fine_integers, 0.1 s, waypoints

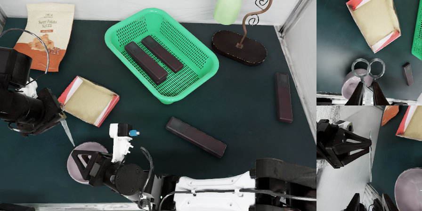R 156 159 158, 50 85 -19, 21 -33 -92, 33. L 251 228 166, 26 -27 -93, 49 -79 36, 17. Camera -7 6 728, 47 -5 -88, -1 -100 5
15595,15887,15794,-17966,1610,-6413,3315,25069,22792,16632,26805,7888,2553,1713

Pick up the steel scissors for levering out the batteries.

15572,15824,15730,-18004,1682,-6377,3190,25182,22818,16582,26784,7844,2635,0
